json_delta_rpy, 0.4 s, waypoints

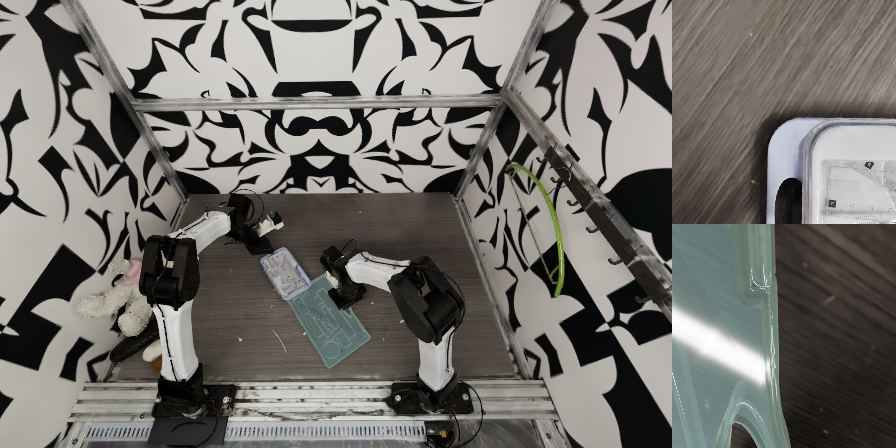R 261 -93 14, 1 1 -100, 55 -84 0, 19. L 448 169 51, 16 -44 -88, -82 -56 13, 21. Camera -117 -59 889, 62 0 -78, -1 -100 0

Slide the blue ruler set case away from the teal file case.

{"right": {"position": {"x": 5.8, "y": 5.3, "z": 24.1}, "rotation": {"roll": 1.5, "pitch": -1.8, "yaw": -0.1}, "grip": 0.20}, "left": {"position": {"x": 2.5, "y": 4.1, "z": -14.1}, "rotation": {"roll": 0.6, "pitch": -0.2, "yaw": -0.3}}}
